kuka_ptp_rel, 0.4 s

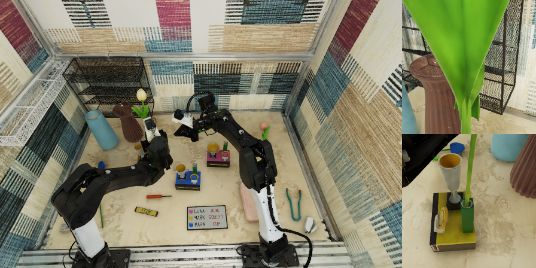R joints 24 127 114 -38 -54 -47, 442 35 194, 0 88 -47, 100 0 -1, 0. L joints -39 104 57 47 -67 2, 438 152 239, 88 47 -2, 47 -88 -4, 4. Camera -116 -60 887, 62 -1 -78, -3 -100 -1

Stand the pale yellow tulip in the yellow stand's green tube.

R: PTP_REL {A1 0.10, A2 0.01, A3 -0.08, A4 -0.04, A5 0.03, A6 0.06}
L: PTP_REL {A1 0.02, A2 2.08, A3 -1.16, A4 3.29, A5 0.01, A6 0.01}
L: GRIP(0.0)
